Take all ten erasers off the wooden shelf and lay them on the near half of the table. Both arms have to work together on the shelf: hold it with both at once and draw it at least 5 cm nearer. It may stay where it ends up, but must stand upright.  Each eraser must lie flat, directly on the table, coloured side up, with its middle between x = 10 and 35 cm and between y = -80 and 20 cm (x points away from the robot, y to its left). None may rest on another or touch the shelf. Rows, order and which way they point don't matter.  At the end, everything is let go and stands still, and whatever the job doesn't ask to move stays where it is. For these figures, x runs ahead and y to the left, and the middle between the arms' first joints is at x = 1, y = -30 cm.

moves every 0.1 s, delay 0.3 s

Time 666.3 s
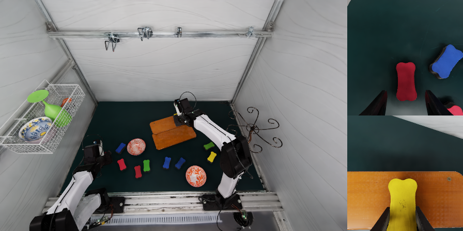C550 R510676390479578558593499535030 L399706344482577561596499530053

R501500451498509498490
R502506453497510497490
R501509452497510497490
R500510452498509497490
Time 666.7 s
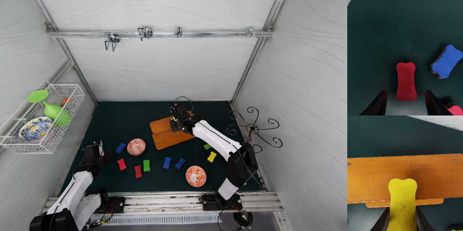C550 R505672376480578560595500532030 L399706344482577561596499530053

R500512453498510498490
R501513455499510498490
R501515457499510498490
R501517458499510498490
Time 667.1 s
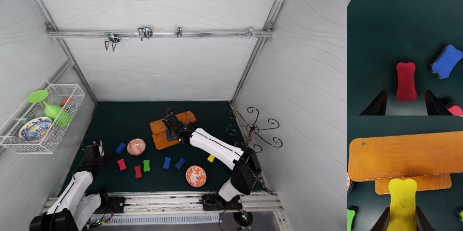C550 R500675361483580558596500528030 L399706344482577561596499530053

R501518460499510498490
R500520462500510497490
R500523464500510497490
R500527465499510496490
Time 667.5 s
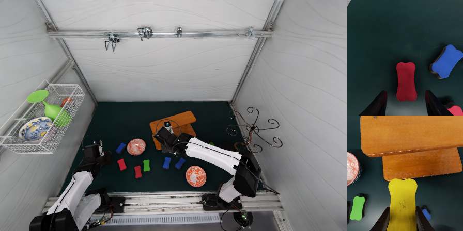C550 R495680348485581557597501524030 L399706344482577561596499530053

R507523478499509495490
R507525478499509494490
R505526476500508494490
R501531469500508493490
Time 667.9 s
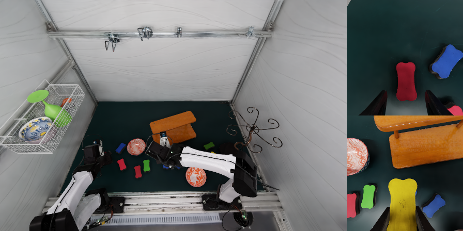C550 R489685336486582556598503520030 L399706344482577561596499530053

R505525476500506493490
R507525479500507494490
R505524479501507495490
R503528477501506494490
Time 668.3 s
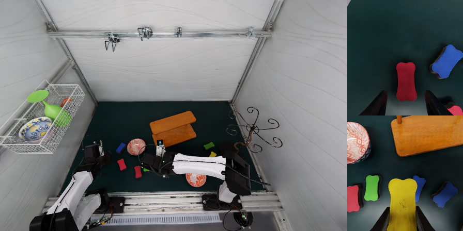C550 R485693327489583554599503517030 L399706344482577561596499530053

R499532475501504495490
R499530481502505497490
R501522489502505498490
R502521496503504499490
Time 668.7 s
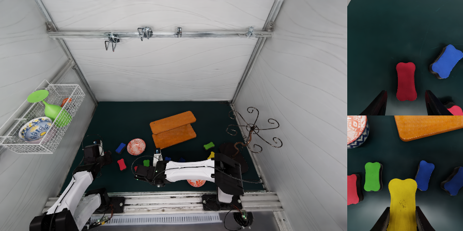C550 R482700320492585553599501513030 L399706344482577561596499530053

R503520501504502500490
R504520502504501500490
R505519502504501499490
R508515501503500497490
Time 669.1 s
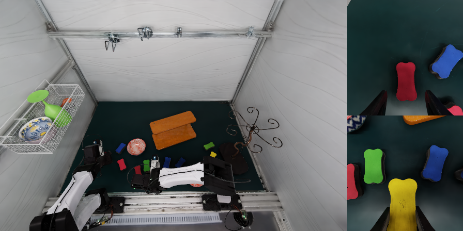C550 R478707317491585552599505510030 L399706344482577561596499530053

R512513499502499495490
R516513498502499493490
R517514497501498491490
R518515496501498490490
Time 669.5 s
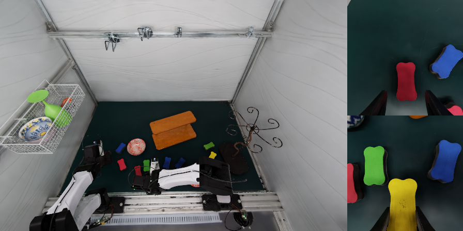C550 R477711317488584552599508510030 L399706344482577561596499530053

R518514496500497490490
R518512496500497491490
R517509497501498492490
R516508497501498492490
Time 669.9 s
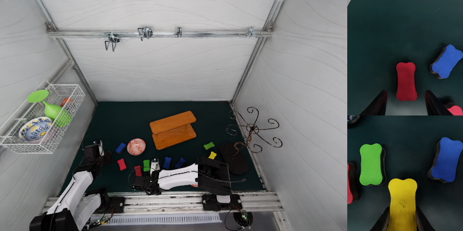C550 R477713317490585552599506510030 L399706344482577561596499530053

R515507497501499493490
R515507497501498493490
R514506498501499493490
R510504500501499495490
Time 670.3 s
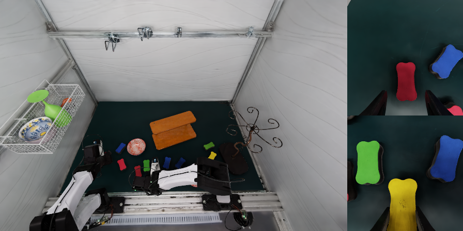C550 R478713316490585552599505511030 L399706344482577561596499530053

R506501501501500497490
R504500501
R503500501
R502500501
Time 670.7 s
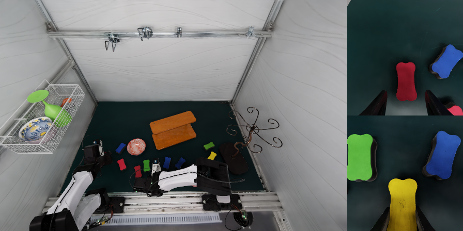C550 R480715315493585552599501512030 L399706344482577561596499530053

hold
hold
hold
hold
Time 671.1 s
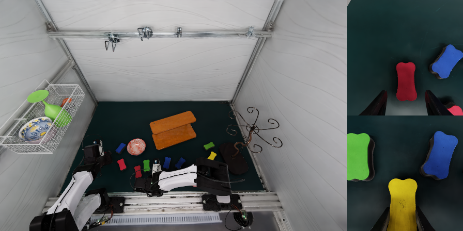C550 R481715316494585552599499512030 L399706344482577561596499530053

R500500500500500500524 L502499500501499498500
R500500500500500500524 L505498500501497496500
R500499500500500500516 L510495499502495494500
R501499500 L514493498502493491500
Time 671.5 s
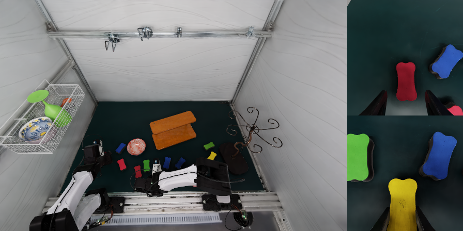C550 R481715316494585552599499512037 L399706344482577561596499530053

R505494499500500498500 L517488498504491490490
R508489497500501497500 L518486498505489489490
R506478497 L522483500506488487494
R502468497 L524481502507487485500
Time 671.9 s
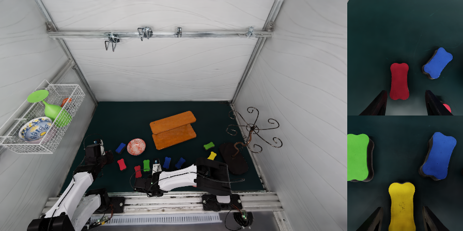C550 R482715316495585553599498512053 L403703345484575564594492532049

R496462505503504509500 L526480504509486484500
R495460512505506517500 L527479506511486483500
R499463521508509522490 L527478507512486483500
R504469527509511525490 L526475510514486482500
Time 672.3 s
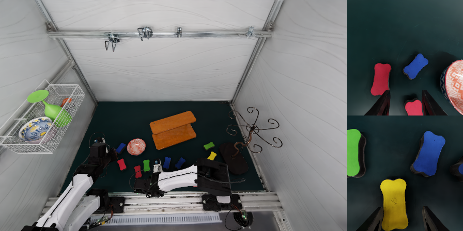C550 R484712315499585553599493512053 L413695347490570571591477535044

R501477524507509520494 L515480510511487486500
R500478526508509522500 L516479512512487486500
R499476528509510525500 L520477514514488484500
R501479524507509522500 L519481512512491487500
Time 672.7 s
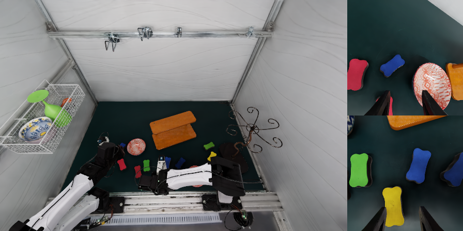C550 R488705320491581559600507505043 L424689349496563578583459537044

R500474528509510525500 L520480512513490485500
R499472531510510528500 L523479512513489484500
R505472536511511530500 L531480512514489482500
R505468539513512532500 L532481512514489481500
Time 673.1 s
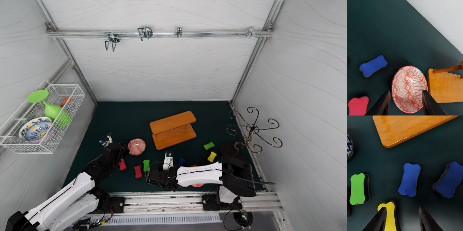C550 R491702326484575565598522499043 L430685352498555584575445538044

R502465538514511533500 L530483513515487480500
R503465537514510532500 L529483512515487479500
R504465537514509532500 L529484512515487479500
R505465537514509532500 L529484512515487478500
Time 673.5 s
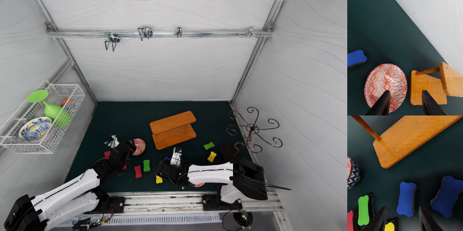C550 R498700336478564573590543489043 L443682354501546589564431534044

R505464536515508532500 L530486512515488478500
R504463535515507533500 L530489511515488478500
R502462534515506534500 L530491510515488478500
R501460533515505535500 L530491510515489478500
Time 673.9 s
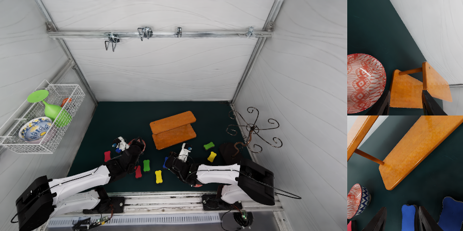C550 R504698346476551582577562484043 L454680357501535594549418530044

R501461533515505535500 L530492510515489478500
R503464532515504536500 L529493510514489478500
R504465532515504536500 L529495509514489479500
R505463532516504536500 L529497508513490479500
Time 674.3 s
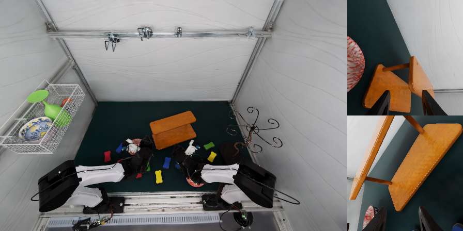C550 R510694356476537590558580483043 L466681360499523597532408522044

R505460532517504536500 L527500508513490481500
R508459532518504535500 L526502507512491482500
R509460530518504532500 L522503507510492485500
R508462527517503528500 L517503505508494488500
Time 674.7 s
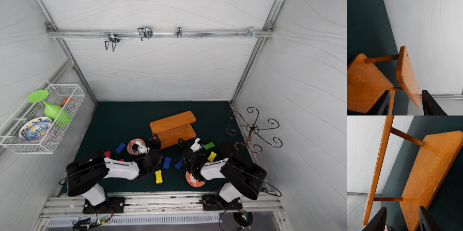C550 R515693366479524595535592484043 L477681363494511599514402512044

R503463520515501523500 L510502504506495492500
R500463519515500520500 L507504503504496495500
R498464518514499518500 L507507503503497498500
R499469517513499516500 L508509503
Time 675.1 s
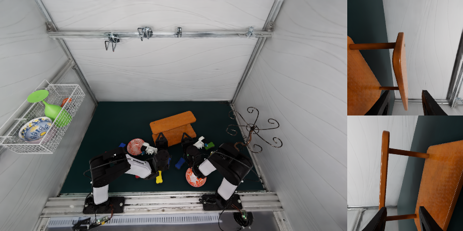C550 R521692373485514598515598489043 L485681366489502599498400502044

R497472513511498513500 L506511501
R497474511510498509500 L505511501499500504500
R497476510508498507500 L505512501499501505500
R498480511507499505500 L506514502498502506500
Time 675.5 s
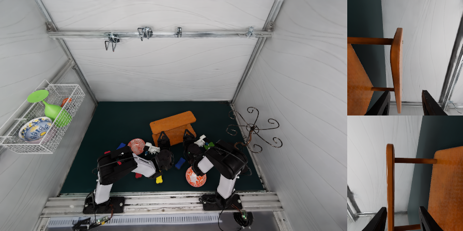C550 R522690378488507599505600493043 L487681368486499599493400498044

R499483511506499504500 L506516503498502506500
R499486511506500503500 L507515503498503507500
R498485509506499503500 L506515503498503506500
R496484507506498503500 L505514501498503506500
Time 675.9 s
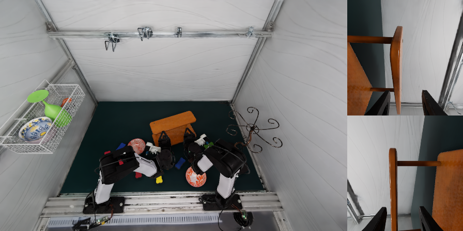C550 R523688379489505599504600495043 L488681368486499599493400498043

R497481506507498503500 L504512501498502505500
R497481506507498503500 L504512500498502505500
R497481506507498503500 L503512500498502505500
R497481506507498503500 L503513500497502506500
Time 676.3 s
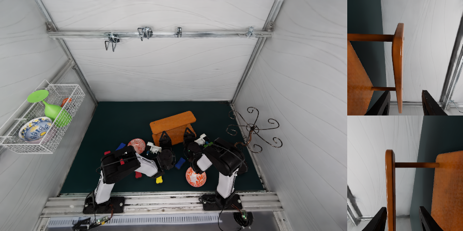C550 R523690380490506599504600494043 L489682369487499599494400498043

R496483504506498503500 L502512500498502505500
R496488502504498502500 L501509500498501504500
R497493500502498501500 L500507500499501503500
R498495500 L499504499
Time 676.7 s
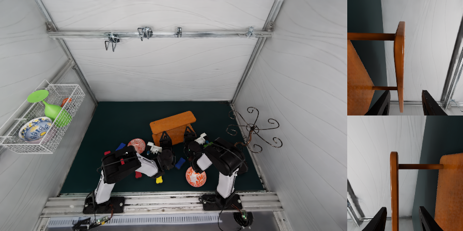C550 R523687382490503600502600498043 L489683369488499599496400499043

R499497500 L499502499
R500497500 L498502499
R501497500 L498502499
R501497500
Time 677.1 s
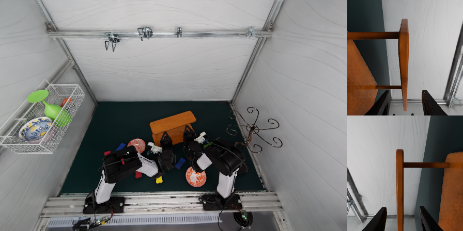C550 R522686382488501599502600499043 L490684369489500599498400500043

R501497500
hold
hold
R500502500
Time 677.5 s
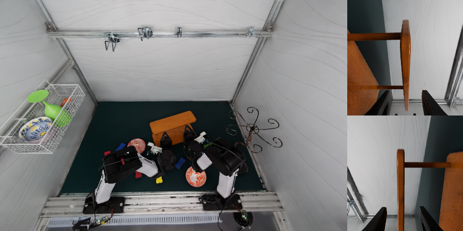C550 R523685382488500599501600500043 L489685369489500599499400500043

R500503500
R500503500
R499503504 L501500505499500500500
R497504509499498500500 L503501510499501501500
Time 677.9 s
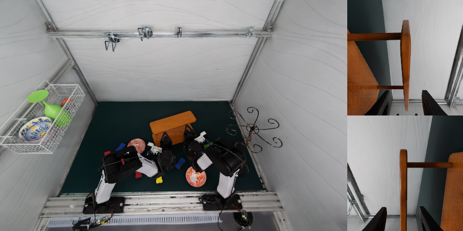C550 R523684382488500599501600500043 L489685369489500599499400500043

R495505515498498499500 L504500516498502501500
R494509518497497498500 L505499522499503501500
R494513513496497498500 L506497517
R494517512495497497500 L506498516
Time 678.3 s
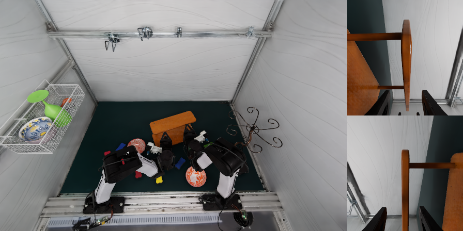C550 R523682384488498599500600502043 L489685370489501599501400501043

R494517511495497497500 L506499514
R494515511496498498500 L505498514
R495515510496498498500 L503498514
R496515509497499498500 L502498512
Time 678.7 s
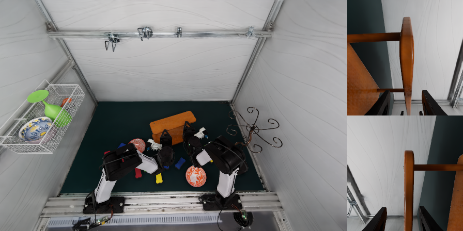C550 R521683389487500599501600501043 L490686375491501600501400501043

R498514507497499498500 L503498510
R500511505498501499500 L501497508500499498500
R502507504499502500500 L499495506501498498500
R504505504500503500500 L498493506501497497500
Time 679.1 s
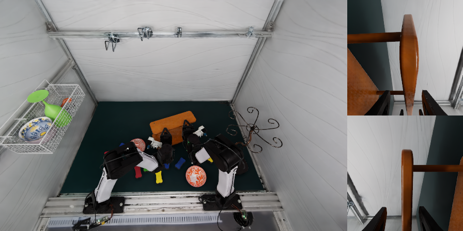C550 R520684392486500599501600500043 L489686378491501600501400501043

R503506503 L498494505501497497500
R503508502 L498494505501497497500
R502508502 L499494504501498497500
R502507502 L499495504501498497500
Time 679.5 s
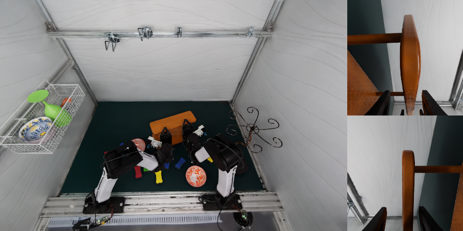C550 R520683392486500599501600500043 L489686379491501600501400501043

R502507502 L499495504501498497500
R503507501 L499495504501498497500
R502506501 L499496503
R502502500 L500498502
hold
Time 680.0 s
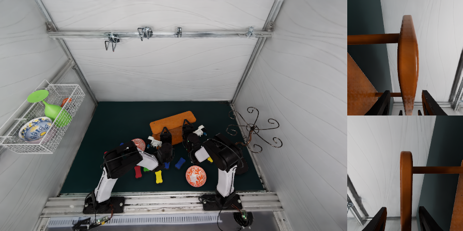C550 R521685393487501599502600499043 L489685379490501599500400501043

R501498500
hold
hold
hold
